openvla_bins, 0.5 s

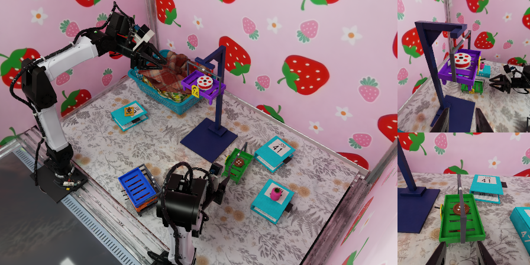R 84 156 1101, 57 -47 68, 81 44 -38, 35. L -129 -234 1066, 90 43 -10, -40 70 -60, 30. Camera 1025, -1 -65 -76

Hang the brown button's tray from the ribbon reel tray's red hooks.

128 128 128 128 128 128 92 128 128 127 128 128 128 80
